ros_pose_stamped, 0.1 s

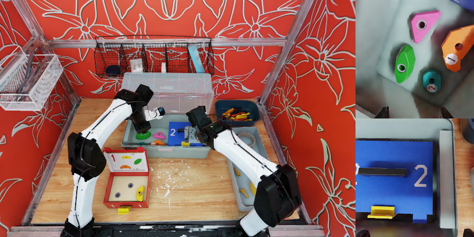R 365 -145 178, 59 1 -81, 0 -100 -2, 84. L 433 114 147, 24 0 -97, -89 -41 -21, 50. Camera -132 -56 877, 64 1 -76, 0 -100 -1
right_pose: {position: {x: 0.3655, y: -0.1453, z: 0.1783}, orientation: {x: -0.951, y: 0.004, z: -0.310, w: 0.007}}
right_gripper: {position: 0.0844}
left_pose: {position: {x: 0.4332, y: 0.1141, z: 0.1468}, orientation: {x: -0.834, y: 0.538, z: -0.100, w: 0.064}}
left_gripper: {position: 0.0495}

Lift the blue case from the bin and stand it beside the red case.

right_pose: {position: {x: 0.3873, y: -0.1197, z: 0.1765}, orientation: {x: -0.948, y: 0.012, z: -0.319, w: -0.008}}
right_gripper: {position: 0.0867}
left_pose: {position: {x: 0.4322, y: 0.1203, z: 0.1304}, orientation: {x: -0.806, y: 0.583, z: -0.062, w: 0.080}}
left_gripper: {position: 0.0499}
